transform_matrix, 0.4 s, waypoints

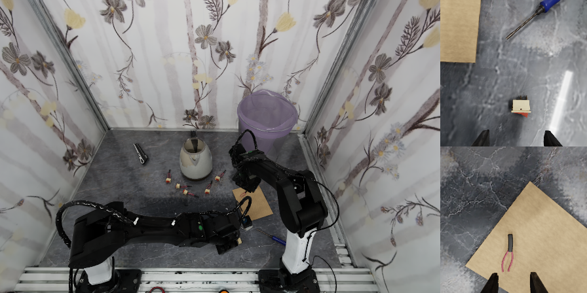R 345 -186 65, 15 -13 -98, -58 -82 2, 27. L 134 -118 60, 19 -52 -83, -94 -34 0, 42. Camera -114 -52 864, 65 -2 -76, 0 -100 2
right matrix: 0.803 -0.577 0.150 0.345 -0.563 -0.817 -0.126 -0.186 0.195 0.017 -0.981 0.065; gripper: 0.027
left matrix: 0.289 -0.939 0.186 0.134 -0.783 -0.343 -0.519 -0.118 0.551 0.004 -0.834 0.060; gripper: 0.042

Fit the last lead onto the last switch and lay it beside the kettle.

right matrix: 0.804 -0.575 0.149 0.353 -0.562 -0.818 -0.124 -0.189 0.193 0.016 -0.981 0.028; gripper: 0.026
left matrix: 0.271 -0.946 0.176 0.134 -0.790 -0.324 -0.521 -0.128 0.550 0.002 -0.835 0.043; gripper: 0.043
